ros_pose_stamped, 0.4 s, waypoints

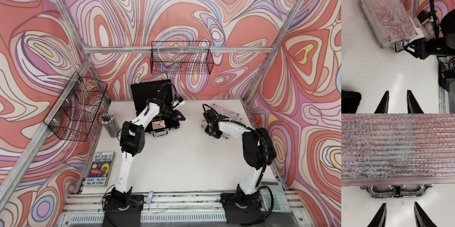R 389 -231 51, 32 -24 -92, -56 -83 2, 40. L 443 -19 153, -4 -82 -57, -76 -35 56, 25. Camera -125 62 892, 64 -1 -77, -2 -100 0
right_pose: {position: {x: 0.3892, y: -0.2314, z: 0.0508}, orientation: {x: 0.936, y: -0.287, z: 0.192, w: 0.067}}
right_gripper: {position: 0.0402}
left_pose: {position: {x: 0.4425, y: -0.0193, z: 0.1527}, orientation: {x: 0.801, y: -0.376, z: 0.179, w: 0.431}}
left_gripper: {position: 0.0255}

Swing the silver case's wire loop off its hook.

right_pose: {position: {x: 0.4078, y: -0.2387, z: 0.0372}, orientation: {x: 0.946, y: -0.281, z: 0.153, w: 0.052}}
right_gripper: {position: 0.0407}
left_pose: {position: {x: 0.4431, y: -0.0195, z: 0.1530}, orientation: {x: 0.801, y: -0.376, z: 0.180, w: 0.430}}
left_gripper: {position: 0.0264}
